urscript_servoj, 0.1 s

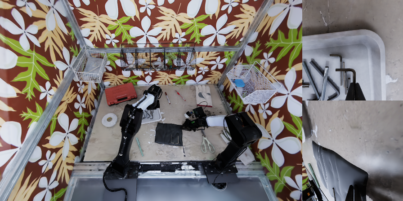R joints 14 100 40 -8 -40 32, 277 -120 17, 12 68 -73, -12 -72 -69, 0. L joints -28 130 107 -53 -5 -30, 444 88 54, 24 -2 -97, 3 -100 3, 3. Camera -118 114 892, 61 -1 -79, -5 -100 -2
servoj([0.2491, 1.7452, 0.7064, -0.1455, -0.6983, 0.5594]) # right
rq_move(255) # right
servoj([-0.4857, 2.2697, 1.8623, -0.9228, -0.0838, -0.5271]) # left
rq_move(247) # left

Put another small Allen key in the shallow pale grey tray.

servoj([0.2538, 1.7740, 0.6951, -0.1488, -0.6452, 0.5524]) # right
servoj([-0.4284, 2.2993, 1.9096, -0.9555, -0.0769, -0.4547]) # left
rq_move(255) # left
